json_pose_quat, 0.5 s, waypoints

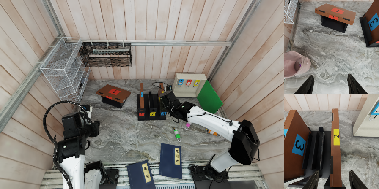R 375 -85 191, 75 3 -66, 1 -100 -3, 52. L 214 325 241, 71 -4 -70, -2 -100 3, 56. Camera -106 90 878, 62 -3 -78, -4 -100 1
{"right": {"position": [0.375, -0.085, 0.191], "rotation": [0.017, -0.911, 0.000, -0.412], "gripper": 0.052}, "left": {"position": [0.214, 0.325, 0.241], "rotation": [0.019, 0.922, -0.005, 0.386], "gripper": 0.056}}

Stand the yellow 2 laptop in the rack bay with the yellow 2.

{"right": {"position": [0.375, -0.089, 0.187], "rotation": [0.003, -0.914, 0.000, -0.405]}, "left": {"position": [0.223, 0.309, 0.263], "rotation": [0.023, 0.887, -0.037, 0.459]}}
